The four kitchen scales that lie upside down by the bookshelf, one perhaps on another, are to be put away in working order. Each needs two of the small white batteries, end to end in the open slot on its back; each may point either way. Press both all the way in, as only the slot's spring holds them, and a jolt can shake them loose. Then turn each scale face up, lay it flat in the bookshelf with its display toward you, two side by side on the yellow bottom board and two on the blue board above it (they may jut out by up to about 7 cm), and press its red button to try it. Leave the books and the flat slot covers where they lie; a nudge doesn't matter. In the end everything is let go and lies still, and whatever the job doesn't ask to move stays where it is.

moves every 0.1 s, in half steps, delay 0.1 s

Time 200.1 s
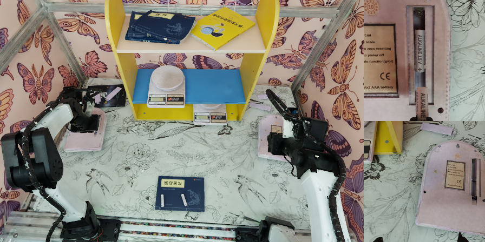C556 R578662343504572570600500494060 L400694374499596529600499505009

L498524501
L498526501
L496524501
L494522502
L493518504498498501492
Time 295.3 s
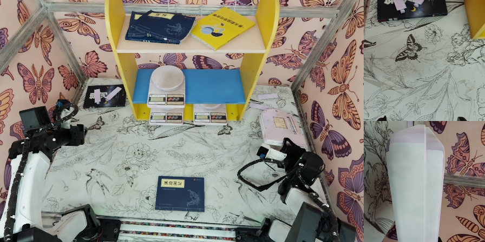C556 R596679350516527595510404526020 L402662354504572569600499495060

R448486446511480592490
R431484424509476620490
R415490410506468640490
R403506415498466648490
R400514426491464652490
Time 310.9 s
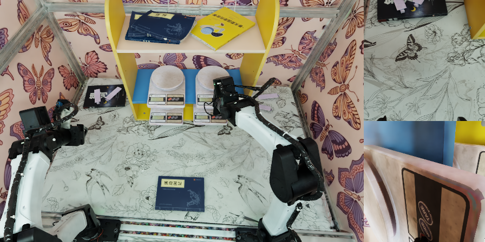C556 R533667395501564577496577436000 L402662354504572569600499495060

R503524487495496495500
R502524485495496495500
R502524485495496495500
R502524485495496495500
R502524485495496495500
R502524485492496494500
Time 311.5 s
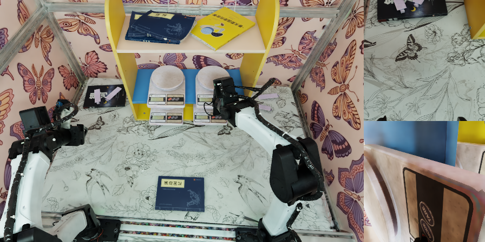C556 R533667395501563578496578437000 L402662354504572569600499495060

R504522484492498494500
R504524484490498494500
R502522485491498496500
R503522487491500496500
R503522487491500496500
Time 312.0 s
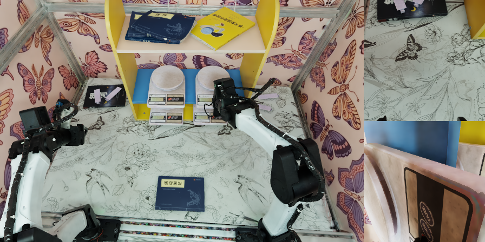C556 R533667395501562578498578438000 L402662354504572569600499495060

R503522489491500496500
R505522488491500496500
R504518491491500498500
R504518491491500498500
R502518491493500498500
R502518491493500498500
R502516491493500498500
R504518493493500498500
R504518493493500498500
R504518493493500498500
R502518491493500498500
R502516491493500498500
R502518491493500498500
R502514493493500498500
R502512493493500498500
R503506495493500498500
R501500498494500500500
R502486499
R499474502
R497458503
R495446505
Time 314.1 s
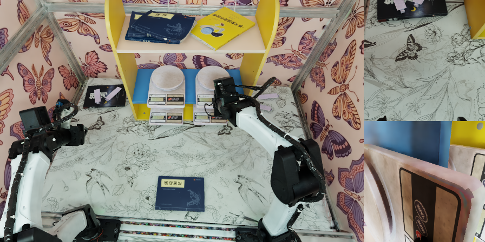C556 R534668392502568573500573432000 L402662354504572569600499495060

R495428504509502504500
R494412500516502506500
R494400487521504509500
R494388472525504509500
R490378463530504512500
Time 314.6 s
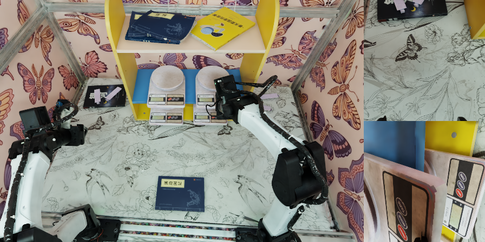C556 R536667384504576565503565424000 L402662354504572569600499495060

R485370463537506513500
R487370475541506513500
R488378487541508513500
R489390505542508515500
R488396518542508515500
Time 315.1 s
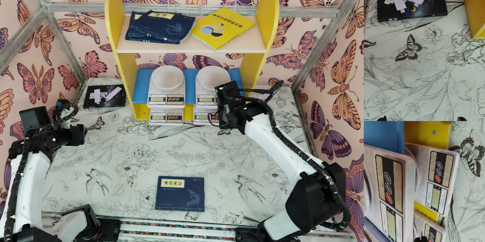C556 R535660371504576565505565424000 L402662354504572569600499495060

R488402530540508516500
R486402537540508516500
R487404541542508515500
R485402544542506515500
R485400544542506517500
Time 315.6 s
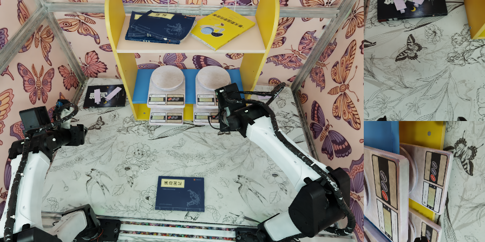C556 R535661369504576564505564423000 L402662354504572569600499495060

R485402544542506517500
R483404544542506515500
R483416544537504514500
R485434542530502512500
R487454535524502510500
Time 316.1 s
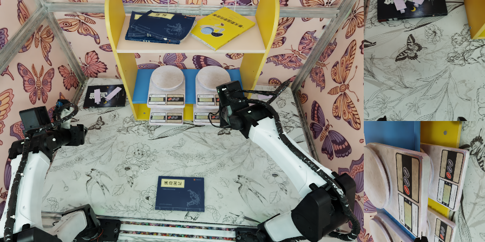C556 R535652371503569572501572431000 L402662354504572569600499495060

R491470525517500508500
R493480519512500507500
R493486512507500504500
R496492507
hold
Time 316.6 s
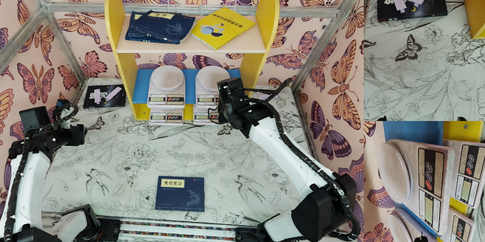C556 R533648374502563577498577437000 L402662354504572569600499495060

hold
R499506498
R499506498
R499506498
R500506500
R499506498
R499506498
R500506500
R499506498
R506510492495488489540
R511512487492476479540
R530520473489458461540
